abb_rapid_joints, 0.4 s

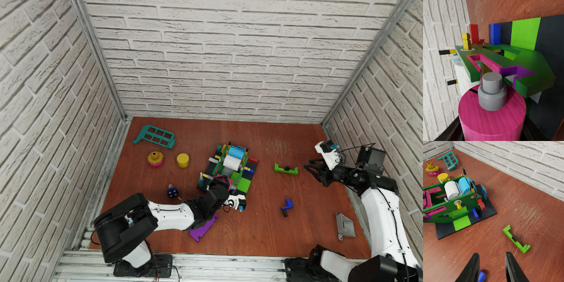R joints -19 65 59 -45 -47 -43, 305 -282 251, 64 54 -55, 65 -76 0, 31. L joints -56 88 33 25 -29 74, 286 25 115, 82 -36 -45, -41 18 -89, 53. Camera -111 93 905, 61 -2 -79, 2 -100 4
T_ROB_R: MoveAbsJ [-19.4,65.0,58.8,-45.2,-46.6,-43.3], vmax, fine, tool0;
T_ROB_R: g_MoveTo 31.1;
T_ROB_L: MoveAbsJ [-55.7,88.4,33.0,25.1,-28.8,74.5], vmax, fine, tool0;
T_ROB_L: g_MoveTo 52.8;

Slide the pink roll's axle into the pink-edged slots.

T_ROB_R: g_MoveTo 31.7;
T_ROB_L: MoveAbsJ [-54.3,91.1,34.3,27.5,-27.6,75.4], vmax, fine, tool0;
T_ROB_L: g_MoveTo 40.7;
